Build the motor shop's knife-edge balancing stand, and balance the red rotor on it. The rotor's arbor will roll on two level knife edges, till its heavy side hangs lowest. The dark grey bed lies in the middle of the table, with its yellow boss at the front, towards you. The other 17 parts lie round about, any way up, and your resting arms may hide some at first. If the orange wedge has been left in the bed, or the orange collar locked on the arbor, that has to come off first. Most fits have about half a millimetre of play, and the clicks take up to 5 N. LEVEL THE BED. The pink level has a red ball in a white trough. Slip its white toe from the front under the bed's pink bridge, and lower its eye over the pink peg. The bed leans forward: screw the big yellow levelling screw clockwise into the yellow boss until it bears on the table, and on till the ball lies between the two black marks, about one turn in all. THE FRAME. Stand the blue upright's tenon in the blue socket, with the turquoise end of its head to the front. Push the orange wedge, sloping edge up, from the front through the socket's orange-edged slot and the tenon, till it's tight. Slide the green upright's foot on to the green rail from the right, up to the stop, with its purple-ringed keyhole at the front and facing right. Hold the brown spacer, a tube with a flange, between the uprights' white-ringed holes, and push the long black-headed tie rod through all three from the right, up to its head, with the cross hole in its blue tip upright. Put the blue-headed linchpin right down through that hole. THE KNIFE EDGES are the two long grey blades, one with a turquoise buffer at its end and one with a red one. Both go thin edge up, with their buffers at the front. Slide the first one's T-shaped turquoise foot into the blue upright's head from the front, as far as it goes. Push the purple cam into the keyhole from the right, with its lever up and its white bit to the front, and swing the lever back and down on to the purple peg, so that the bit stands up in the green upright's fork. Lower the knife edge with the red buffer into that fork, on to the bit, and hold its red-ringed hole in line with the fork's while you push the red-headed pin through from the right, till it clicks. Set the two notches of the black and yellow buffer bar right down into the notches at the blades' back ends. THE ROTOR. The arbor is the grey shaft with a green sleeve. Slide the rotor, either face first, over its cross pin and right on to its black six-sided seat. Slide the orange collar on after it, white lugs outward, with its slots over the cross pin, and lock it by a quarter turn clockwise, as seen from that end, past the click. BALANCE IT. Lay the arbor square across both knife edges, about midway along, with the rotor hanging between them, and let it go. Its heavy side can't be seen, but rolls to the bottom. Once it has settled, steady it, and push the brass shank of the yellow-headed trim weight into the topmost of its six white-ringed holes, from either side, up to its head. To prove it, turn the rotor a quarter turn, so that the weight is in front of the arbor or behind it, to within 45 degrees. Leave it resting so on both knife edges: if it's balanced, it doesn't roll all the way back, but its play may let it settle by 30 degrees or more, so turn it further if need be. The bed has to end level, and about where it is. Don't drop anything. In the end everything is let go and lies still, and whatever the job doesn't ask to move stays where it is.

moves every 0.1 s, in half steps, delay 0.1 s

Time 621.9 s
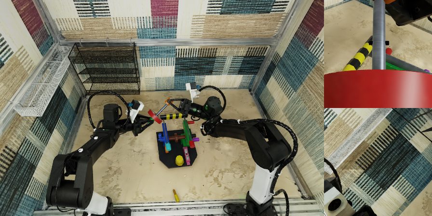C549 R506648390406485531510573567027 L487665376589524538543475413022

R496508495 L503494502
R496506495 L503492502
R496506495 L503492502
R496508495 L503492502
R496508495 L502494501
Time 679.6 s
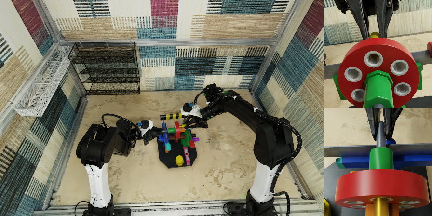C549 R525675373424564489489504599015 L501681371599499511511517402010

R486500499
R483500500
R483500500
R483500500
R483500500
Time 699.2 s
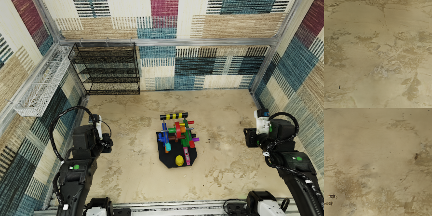C549 R592660358498557582600501502038 L438659353497557582600499504036

hold
hold
hold
hold
hold
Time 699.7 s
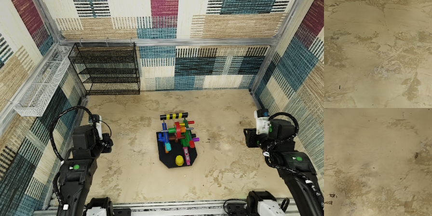C549 R592660357498558582600501502038 L438659353497557582600499504036

done
